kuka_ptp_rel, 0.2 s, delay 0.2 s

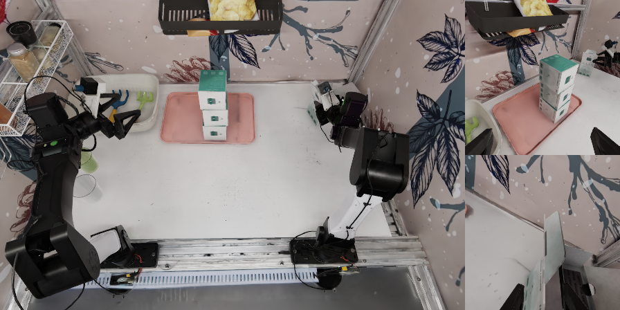R joints -13 101 52 28 -22 -31, 496 -359 150, 92 16 -35, 29 -88 37, 34. L joints 19 63 53 -10 62 16, 331 262 319, 71 -68 -19, -68 -73 2, 88. Camera -172 -15 867, 53 -2 -85, -2 -100 1

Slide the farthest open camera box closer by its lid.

R: PTP_REL {A1 -0.05, A2 -0.02, A3 -0.06, A4 0.01, A5 -0.02, A6 0.00}
R: GRIP(33.5)
L: GRIP(89.0)
